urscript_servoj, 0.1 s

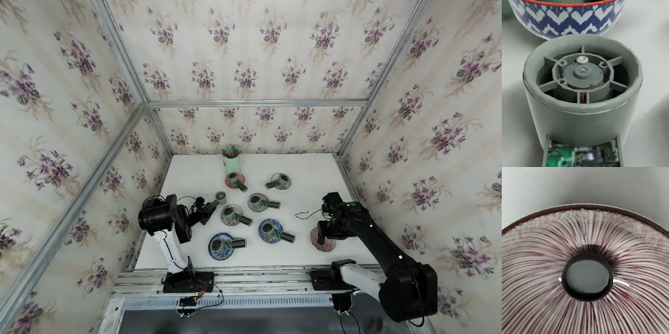R joints 7 65 45 -71 0 11, 153 -280 99, -1 0 -100, -5 -100 0, 47. L joints 14 117 19 70 53 22, 340 252 33, 72 -64 -28, -66 -75 2, 36. Camera -122 58 896, 65 -2 -76, -2 -100 1
servoj([0.1148, 1.1424, 0.7870, -1.2359, 0.0046, 0.1880]) # right
rq_move(121) # right
servoj([0.2482, 2.0425, 0.3255, 1.2238, 0.9285, 0.3803]) # left
rq_move(154) # left

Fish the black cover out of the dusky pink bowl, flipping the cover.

servoj([0.1054, 1.1745, 0.7364, -1.1517, 0.0048, 0.1802]) # right
rq_move(122) # right
rq_move(255) # left
